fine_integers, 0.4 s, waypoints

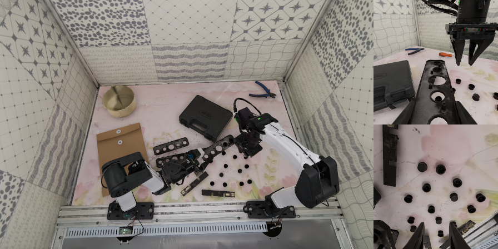R 221 -197 122, 0 3 -100, -82 -57 -2, 31. L 205 -33 131, 55 -83 -6, -83 -55 -4, 49. Camera -139 38 977, 51 2 -86, -1 -100 -2
22106,-19664,12223,-27587,14468,262,3105,20503,-3331,13134,16750,-9381,16136,4947

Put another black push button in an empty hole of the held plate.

19486,-23061,4857,-27510,14432,-2116,3632,20594,-3237,12438,17064,-9455,15996,2526
